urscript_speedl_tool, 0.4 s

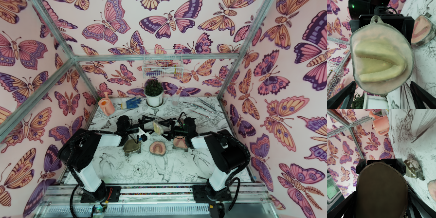R -25 644 374, -97 8 21, 1 94 -34, 85. L -76 653 402, 96 11 27, -1 94 -34, 95. Camera 798, -1 77 64, 100 1 0

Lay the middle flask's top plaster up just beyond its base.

speedl(in_tool([0.000, 0.000, 0.000, 0.00, 0.00, 0.00]), a=5) # right
rq_move(93) # right
speedl(in_tool([0.038, 0.007, 0.009, 0.00, 0.00, 0.00]), a=5) # left
rq_move(0) # left
